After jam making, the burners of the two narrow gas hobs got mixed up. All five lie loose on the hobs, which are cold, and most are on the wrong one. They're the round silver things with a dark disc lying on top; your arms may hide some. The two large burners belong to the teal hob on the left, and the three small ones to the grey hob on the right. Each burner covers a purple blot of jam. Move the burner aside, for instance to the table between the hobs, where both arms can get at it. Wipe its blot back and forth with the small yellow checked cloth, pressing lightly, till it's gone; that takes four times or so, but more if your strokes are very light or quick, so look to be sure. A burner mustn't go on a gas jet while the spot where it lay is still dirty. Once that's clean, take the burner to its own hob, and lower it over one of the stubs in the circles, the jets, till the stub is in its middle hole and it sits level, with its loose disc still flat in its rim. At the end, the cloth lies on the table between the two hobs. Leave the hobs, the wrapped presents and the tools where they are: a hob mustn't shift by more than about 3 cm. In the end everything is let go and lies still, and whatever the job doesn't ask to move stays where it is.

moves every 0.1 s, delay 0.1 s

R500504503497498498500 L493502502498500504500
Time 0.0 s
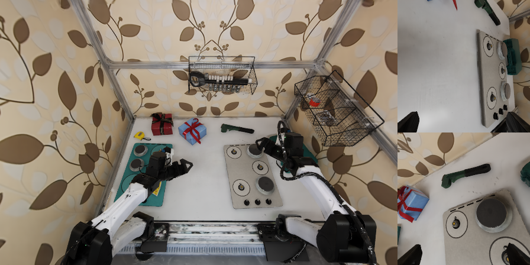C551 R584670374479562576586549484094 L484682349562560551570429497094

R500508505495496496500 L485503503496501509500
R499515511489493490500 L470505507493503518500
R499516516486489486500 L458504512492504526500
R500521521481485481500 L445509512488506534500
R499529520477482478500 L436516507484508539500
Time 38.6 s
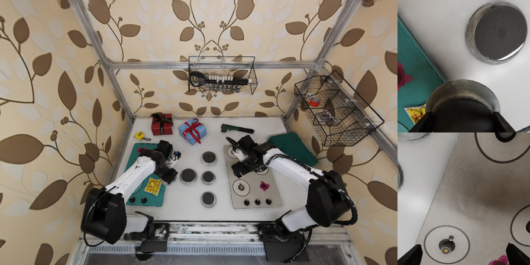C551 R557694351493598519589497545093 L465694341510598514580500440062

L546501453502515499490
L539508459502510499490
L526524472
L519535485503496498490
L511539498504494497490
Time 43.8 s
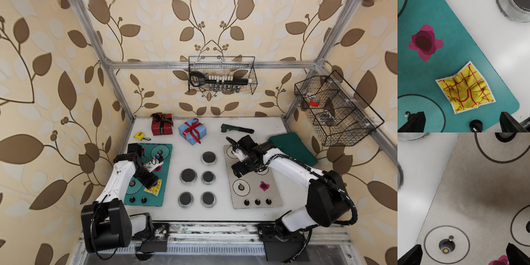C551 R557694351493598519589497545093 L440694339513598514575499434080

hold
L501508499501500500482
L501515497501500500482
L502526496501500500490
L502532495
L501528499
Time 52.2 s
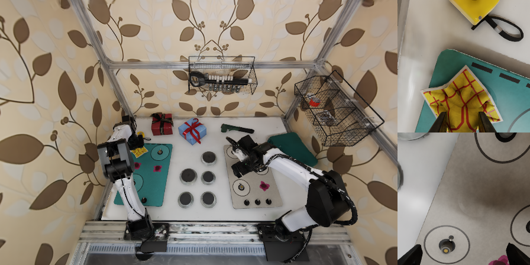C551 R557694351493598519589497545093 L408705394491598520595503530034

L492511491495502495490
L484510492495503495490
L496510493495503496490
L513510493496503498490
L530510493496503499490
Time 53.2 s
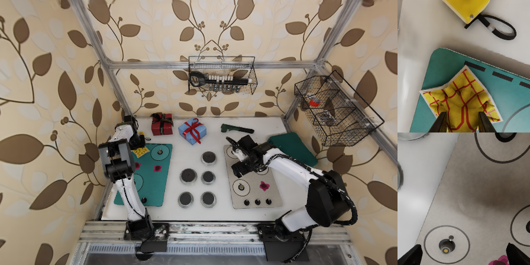C551 R557694351493598519589497545093 L409705394492598520595502530034

L496510492495503496490
L513510493495503498490
L519496492495503499490
L517482490496501499490
L514474476496500499490
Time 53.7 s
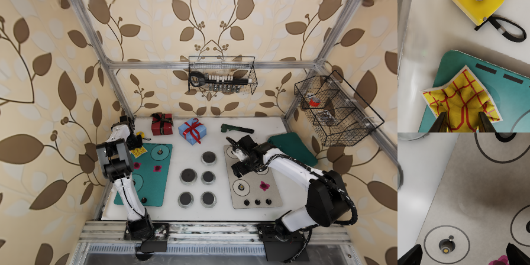C551 R557694351493598519589497545093 L406705394493598520595500530034

L511467465498499499490
L508470451502498499490
L506478441503497500490
L502487449503497500490
L499492466504498500490
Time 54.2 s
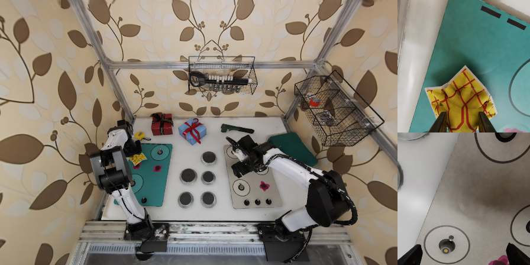C551 R557694351493598519589497545093 L410698375494599515594500533034

L500493488505500501490
L502494498504501501490
L502493503504502501490
L502493503504502500490
L502493502503502500490
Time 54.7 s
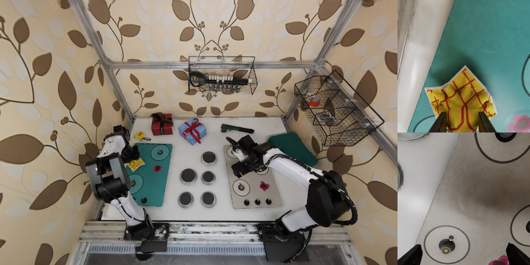C551 R557694351493598519589497545093 L409698369494599516593500536034

L503493501503502500490
L502494501
L502496501
L502499501
L502501500
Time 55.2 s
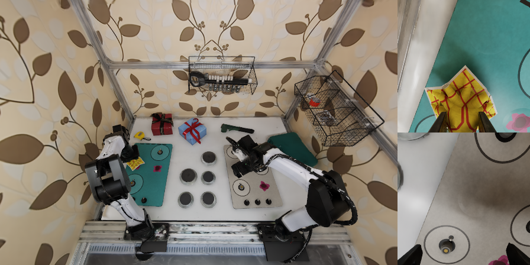C551 R557694351493598519589497545093 L409696369493598518593500536034

hold
hold
hold
hold
L500508500499500500490
L500516500
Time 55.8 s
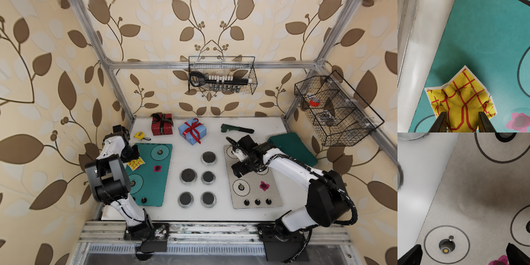C551 R557694351493598519589497545093 L409696369493598518594500535034

L500525500498500500490
L500530501497500500490
L499530503497500500490
L498530502496499500490
L509522500497499500490
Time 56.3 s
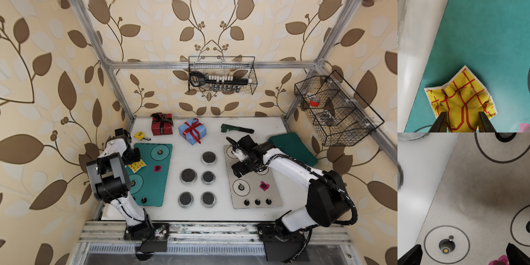C551 R557694351493598519589497545093 L409703369494598518594500535034

L520515498
L509512497
L495512495497499499490
L481512493496498498490
L473512493496498498490
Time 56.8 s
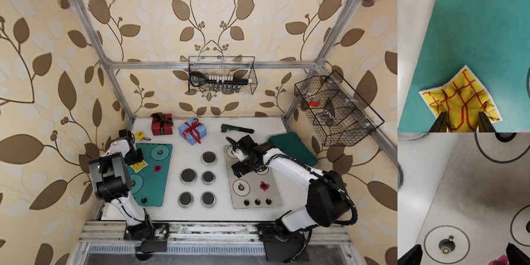C551 R557694351493598519589497545093 L411705370493598519594500534034

L487511494496499499490
L506512494495500500490
L523512494495500500490
L531512493495500500490
L516512491495499498490
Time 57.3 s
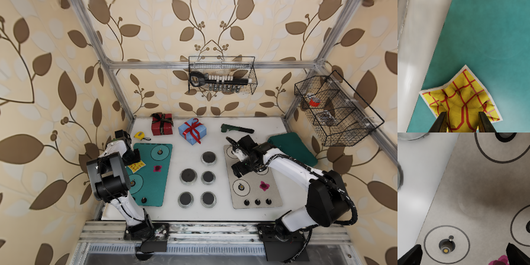C551 R557694351493598519589497545093 L409705370492598520594501534034

L497512490494498497490
L480512490494497497490
L472512491494497497490
L488512492494499499490
L507512493494500500490
